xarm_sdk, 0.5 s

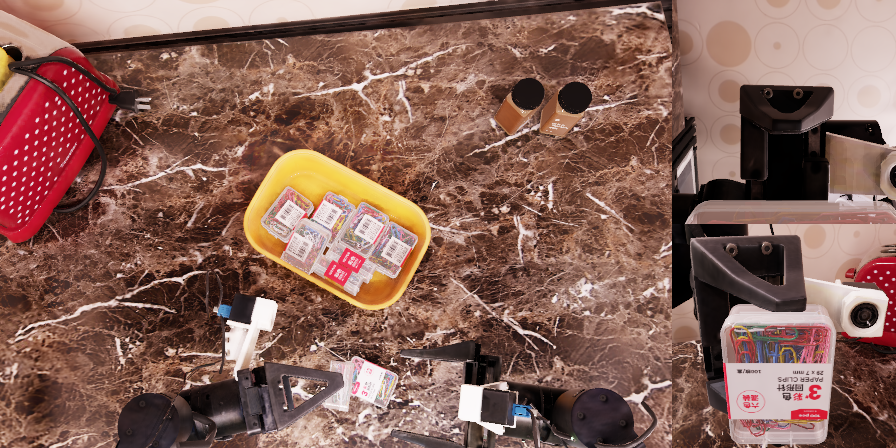R 201 -54 221, 24 97 -1, 97 -24 -2, 76. L 221 28 224, 12 -99 0, 3 0 100, 68. Camera 232 16 951, 22 -2 -98, -11 -99 -1
right.set_servo_cartesian([200.6, -53.5, 220.9, -130.0, -88.7, 25.9])
right.set_gripper_position(725)
left.set_servo_cartesian([220.6, 28.3, 223.6, 90.2, 1.5, 7.0])
left.set_gripper_position(651)

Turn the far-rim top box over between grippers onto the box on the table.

right.set_servo_cartesian([206.6, -21.4, 222.5, -61.2, -88.9, -42.8])
right.set_gripper_position(734)
left.set_servo_cartesian([220.6, 28.3, 222.7, 90.4, 1.5, 7.0])
left.set_gripper_position(550)
